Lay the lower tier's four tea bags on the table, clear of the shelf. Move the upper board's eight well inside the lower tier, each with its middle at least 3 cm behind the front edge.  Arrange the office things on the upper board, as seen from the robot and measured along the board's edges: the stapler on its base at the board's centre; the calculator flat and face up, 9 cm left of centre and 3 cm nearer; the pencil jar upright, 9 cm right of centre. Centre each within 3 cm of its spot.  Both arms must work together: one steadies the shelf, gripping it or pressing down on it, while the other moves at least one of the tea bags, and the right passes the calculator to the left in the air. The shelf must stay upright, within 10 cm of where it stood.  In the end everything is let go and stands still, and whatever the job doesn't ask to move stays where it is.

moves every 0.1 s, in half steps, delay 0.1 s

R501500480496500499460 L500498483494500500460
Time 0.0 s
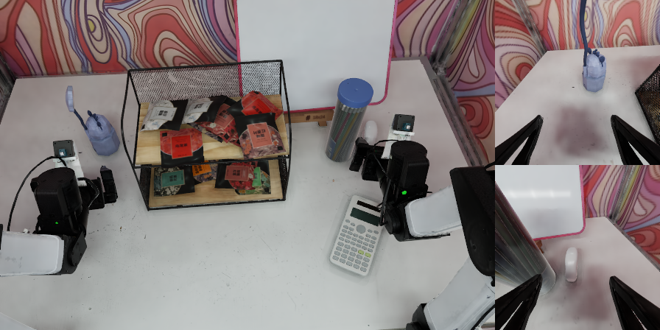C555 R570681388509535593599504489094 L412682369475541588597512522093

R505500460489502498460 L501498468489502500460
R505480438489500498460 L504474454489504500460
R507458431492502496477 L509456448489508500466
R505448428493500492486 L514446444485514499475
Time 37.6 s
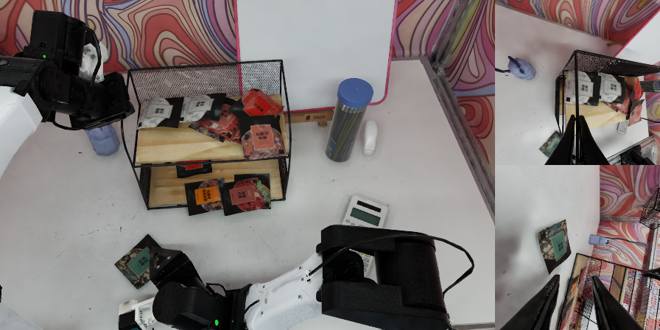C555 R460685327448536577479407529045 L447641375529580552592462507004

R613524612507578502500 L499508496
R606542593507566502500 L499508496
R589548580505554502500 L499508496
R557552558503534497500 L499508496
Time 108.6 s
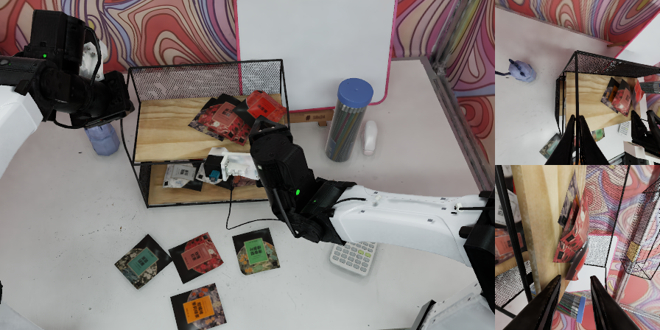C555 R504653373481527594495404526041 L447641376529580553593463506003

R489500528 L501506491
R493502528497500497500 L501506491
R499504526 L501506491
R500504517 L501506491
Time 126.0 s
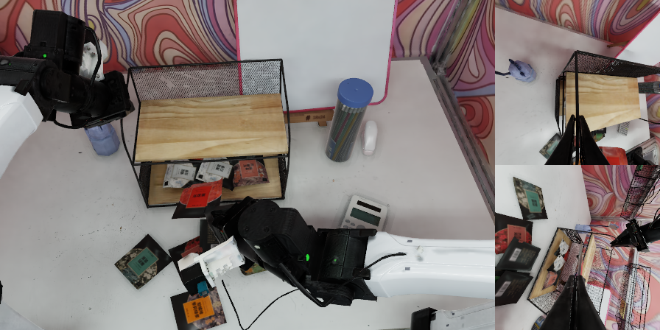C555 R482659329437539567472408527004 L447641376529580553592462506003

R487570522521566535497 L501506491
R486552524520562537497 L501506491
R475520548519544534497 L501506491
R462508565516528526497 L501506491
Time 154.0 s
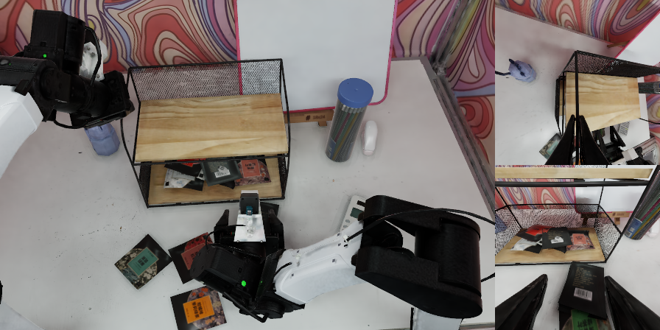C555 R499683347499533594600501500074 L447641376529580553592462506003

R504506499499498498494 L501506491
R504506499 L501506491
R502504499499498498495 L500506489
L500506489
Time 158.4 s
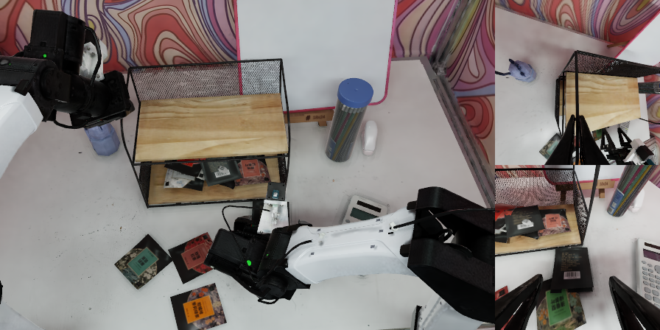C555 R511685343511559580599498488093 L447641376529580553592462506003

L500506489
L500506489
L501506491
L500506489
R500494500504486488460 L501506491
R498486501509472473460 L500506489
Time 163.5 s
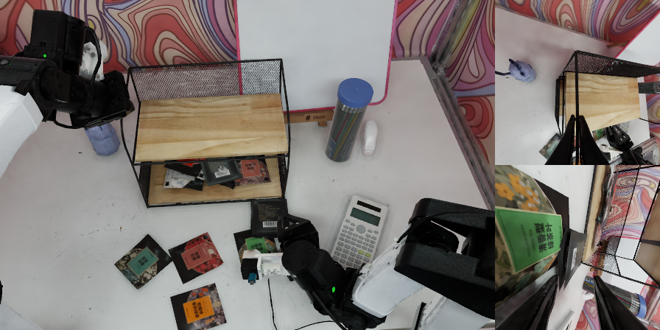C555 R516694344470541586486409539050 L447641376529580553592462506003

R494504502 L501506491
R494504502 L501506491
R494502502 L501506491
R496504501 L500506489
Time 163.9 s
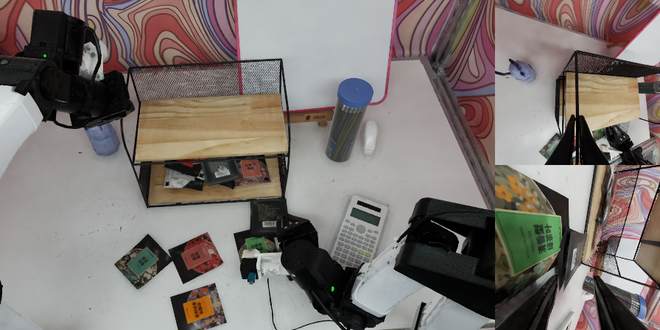C555 R516694344470541586486409539050 L447641376529580553592462506003

L500506489
L500506489
L500506489
L501506491
L500506489
L500506489
L500506489
L501506491
L501506491
L500506489
L500506489
L500506489
L501506491
L501506491
R498500505500496500500 L500506489
R491500512 L500506489
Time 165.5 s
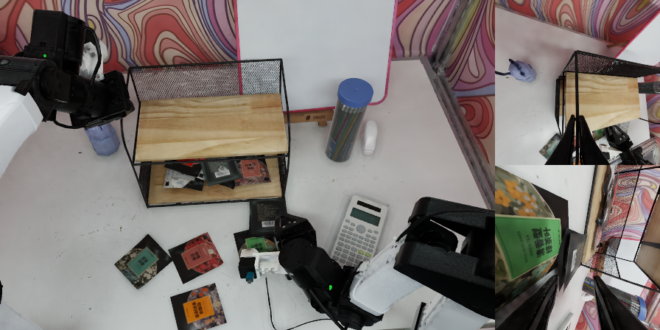C555 R515694344470542586486409539050 L447641376529580553592462506003

R495500515 L501506491
R500502513501500497500 L500506489
R502502506 L501506491
L501506491
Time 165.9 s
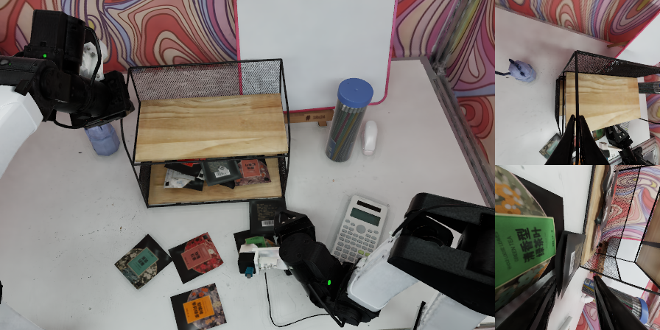C555 R515694347470541586487409539049 L447641376529580553592462506003

L500506489
L500506489
L501506491
L501506491
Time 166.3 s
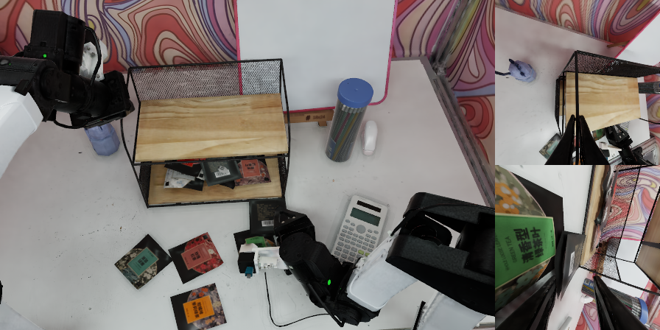C555 R515694347470541586486409539049 L447641376529580553592462506003

L500506489
L501506491
R502502499500500500460 L500506489
R502502499500500500460 L500506489
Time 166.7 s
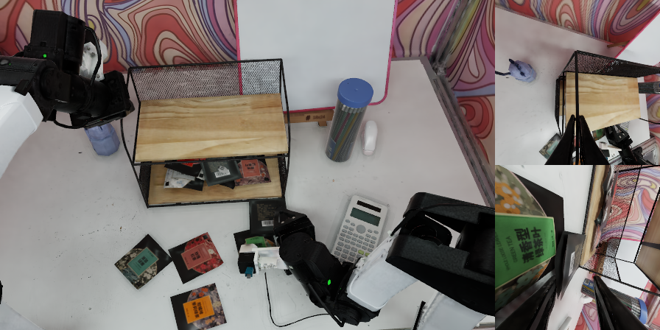C555 R515695347471542586484409539031 L447641376529580553592462506003

R499494503501500504469 L501506491
R496488501502500506487 L501506491
R497496499499498503491 L500506489
R498504494497496497493 L502506489
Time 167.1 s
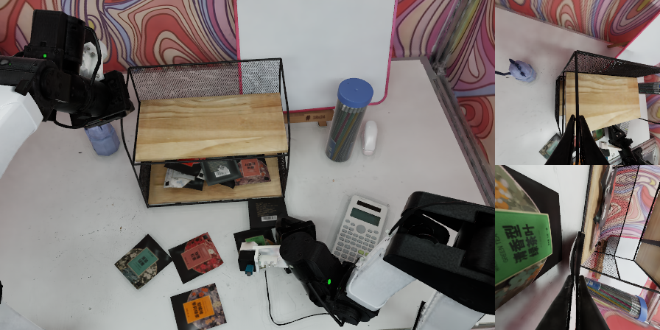C555 R515694348471540587487408538007 L447641376528580554592462507003

R498504494497496497493 L502506489
R500506494497498497493 L500506489
R504510494496500495494 L500506489
R511512494495502493494 L500506489
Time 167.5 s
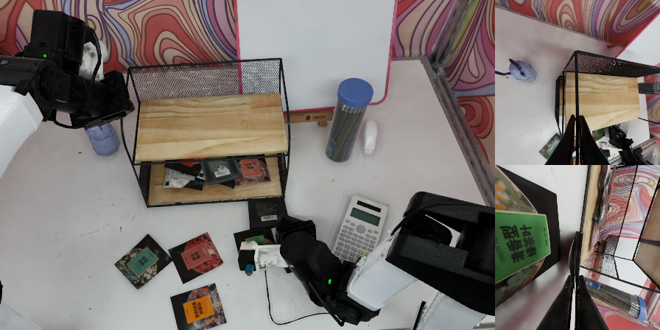C555 R515693348471540587488408538007 L447641376528580554592462507003

R510500488498504494494 L501506491
R512492481499506496494 L501506491
R506472476506512500494 L500506489
R498456471514514503494 L500506489
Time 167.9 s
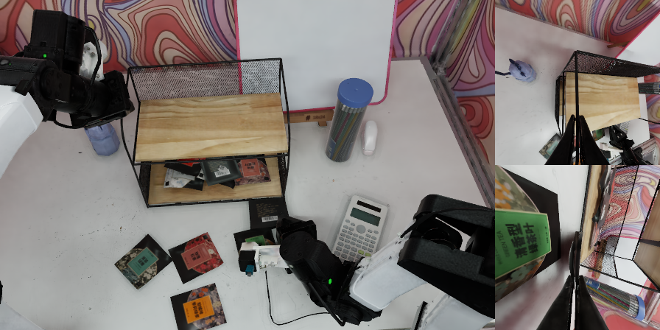C555 R516692346472541587486409539006 L447641376528580554592462507003

R488454474517512506494 L501506491
R482450485519510512494 L501506491
R487454498518510515494 L500506489
R488454507515510518494 L500506489
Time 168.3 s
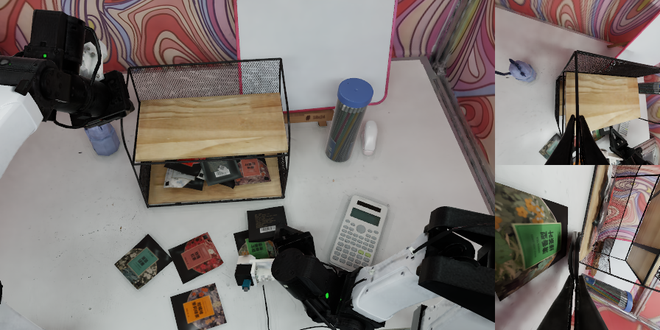C555 R514691340473540588480408535006 L447641376528580554592462507003

R491456512513512519494 L500506489
R490456512514510520495 L501506491
R490456512512510521494 L501506491
R488456513512510521495 L501506491
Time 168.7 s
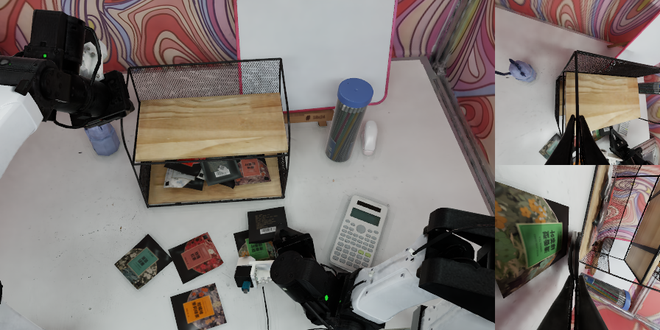C555 R515691340474539588480408535006 L447641376528580554592462507003

R487458511512508521495 L500506489
R486464509509506520495 L500506489
R491474505506504517495 L501506491
R495484504504502511495 L501506491
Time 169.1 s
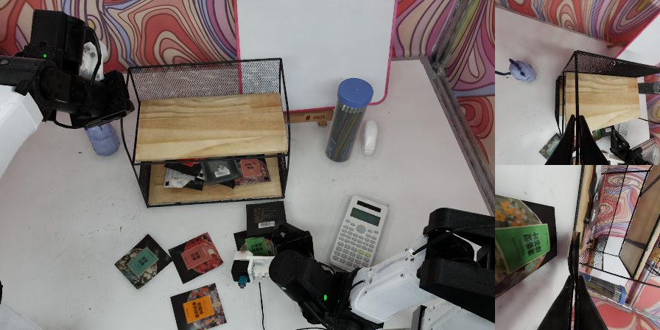C555 R514687342475533591487406531006 L447641376528580554592462507003

R496490501502500506495 L501506491
R498496501 L500506489
L501506491
L501506491
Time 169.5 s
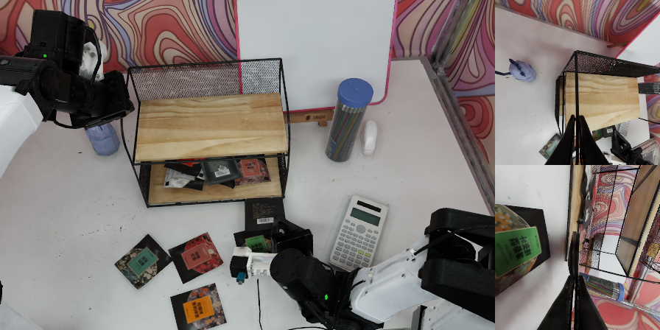C555 R513685342474531591490405530006 L447641376528580554592462507003

R499504498 L501506491
R499504498 L501506491
R499504498 L500506489
R499504498 L500506489
R499504498 L502506489
L501506491
L501506491
L500506489
L500506489
L500506489
L500506489
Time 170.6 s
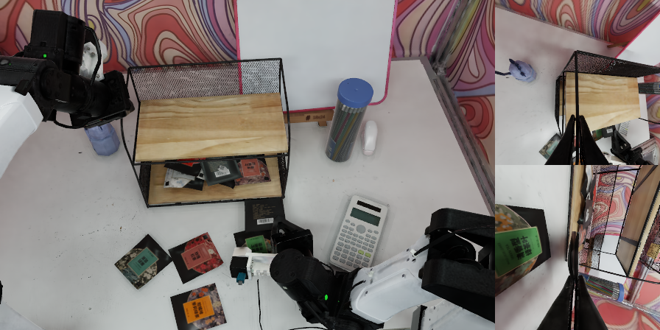C555 R513685342474532591490405530006 L447641376528580554592462507003

L501506491
L503506490
L501506491
R495488491504514501495 L500506489
R490476484510528498494 L501506491
R468458499513530502494 L501506491
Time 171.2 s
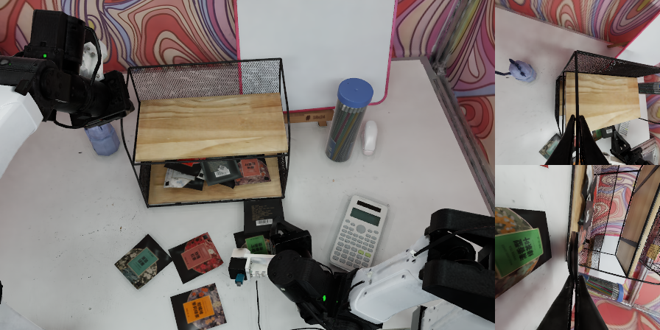C555 R510683340475530592491405529006 L447641376528580554592462507003

R463452520516532503494 L501506491
R474474558513522500494 L500506489
R483494583508510497494 L500506489
R497508610507506495494 L501506491
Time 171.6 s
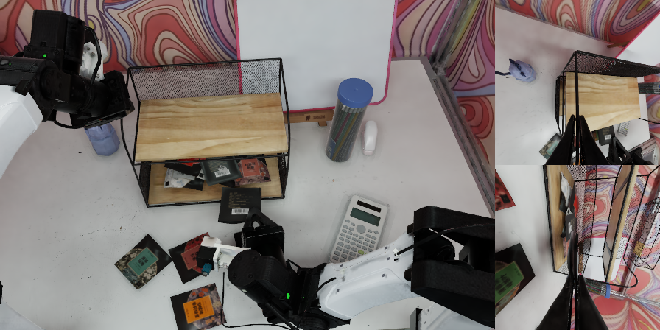C555 R502677346483524596496403524006 L447641376528580554592462507003

R492506618506500498494 L501506491
R479500618507494502494 L500506489
R477498617507492502494 L501506491
R481512605503494501494 L500506489
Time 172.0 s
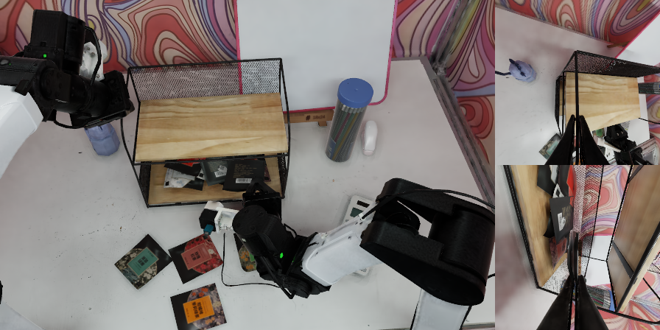C555 R502679365487523596495403523006 L447641376528580554592462507003

R487530592496496499494 L501506491
R493540562493498498494 L500506489
R500542540493500498494 L503506490
R505536519492500496494 L501506491
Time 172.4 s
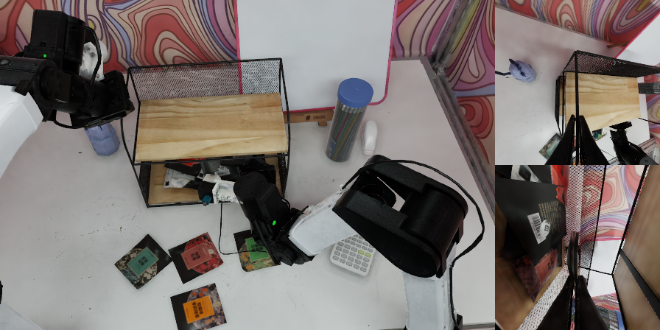C555 R501682378487525596496403524006 L447641376528580554592462507003

R506526511 L500506489
R507516506 L500506489
R507514506 L501506491
R507514506 L501506491
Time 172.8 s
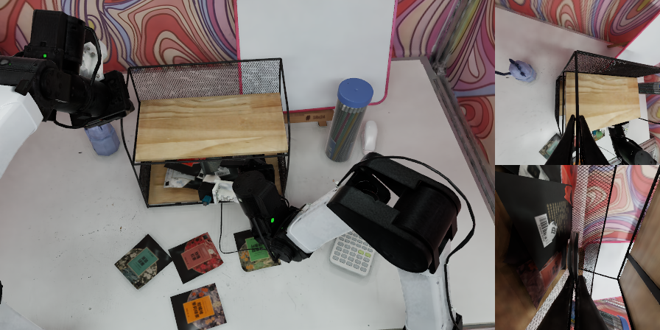C555 R500684378487527595494404526006 L447641376528580554592462507003

R507512508 L500506489
R507512506 L501506491
R506510504 L501506491
R503506501 L501506491
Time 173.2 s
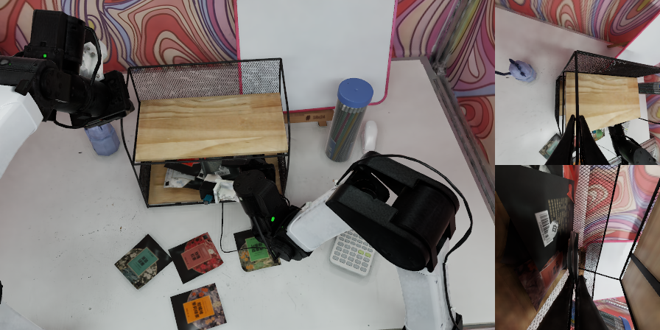C555 R501685379488527595494404527006 L447641376528580554592462507003

L501506491
L501506491
L501506491
L501506491
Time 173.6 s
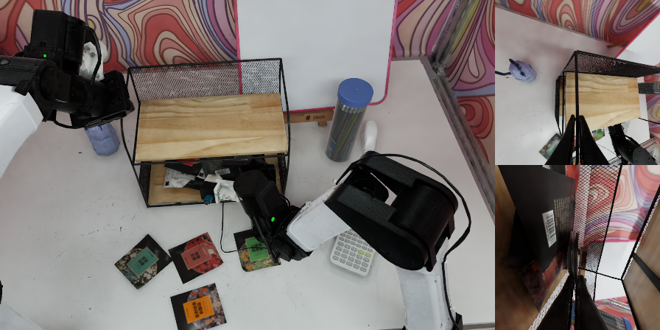C555 R501685379488528595495404527006 L447641376528580554592462507003

L501506491
L501506491
L501506491
L501506491
R511500471500504500534 L500506489
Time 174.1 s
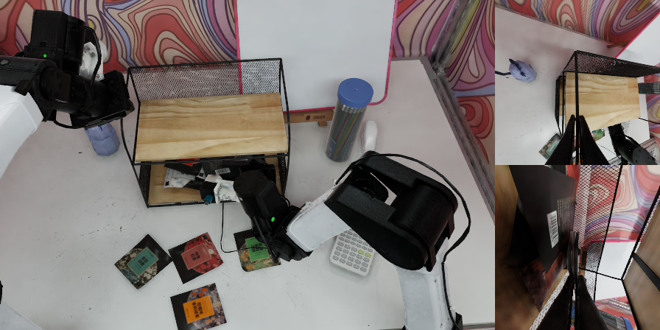C555 R501685379488528595495404527006 L447641376528580554592462507003

R520500444497508499534 L501506491
R530498412490504497524 L502506489
R529484393486498497500 L501506491
R533464398478494499500 L501506491
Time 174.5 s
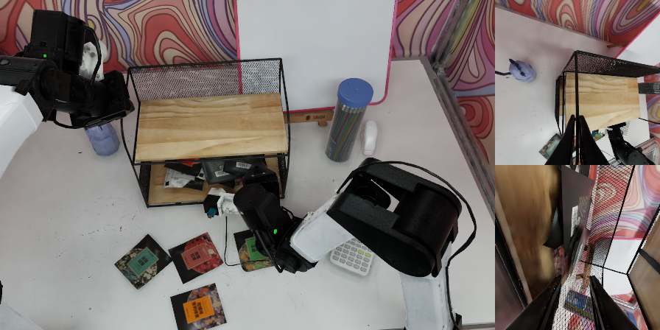C555 R504688368488533594492406532039 L447641376528580554592462507003

R540462406471492498500 L500506489
R546470421470494494500 L500506489
R547482425471492491500 L501506491
R539496443479494489500 L501506491
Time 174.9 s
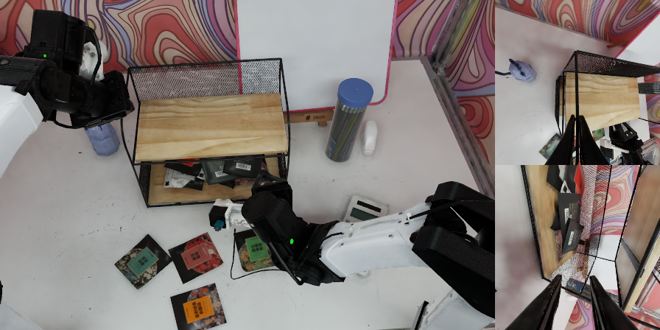C555 R507677358483539590495408539039 L447641376528580554592462507003

R532502460486496486500 L501506491
R523508475491498488500 L500506489
R517510481495498491500 L501506491
R510504486498498494500 L501506491
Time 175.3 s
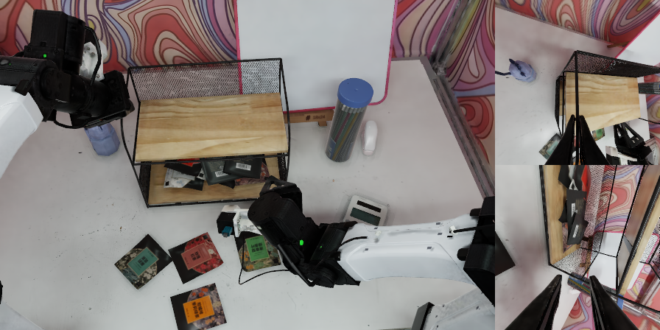C555 R510677354483546587491411545039 L447641376528580554592462507003

R508498486 L500506489
R506498487 L501506491
R506498487 L503506490
R507498489 L501504491
